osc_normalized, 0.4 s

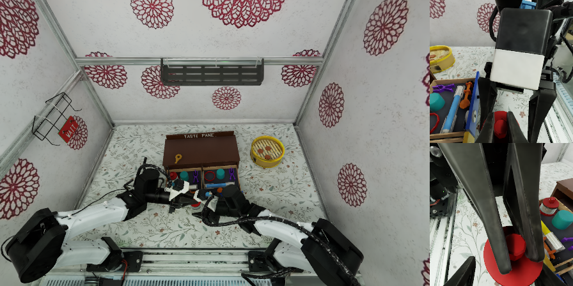R 169 -12 135, 22 89 -41, 97 -25 -1, 60. L 178 -1 180, 0 -96 -28, -100 0 0, 14. Camera -139 -87 894, 64 1 -77, 0 -100 -1

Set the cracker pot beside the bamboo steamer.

[-0.004, -0.004, -0.002, -0.003, 0.006, 0.008, -0.31, 0.000, 0.000, 0.000, 0.000, 0.000, 0.000, 1.00]
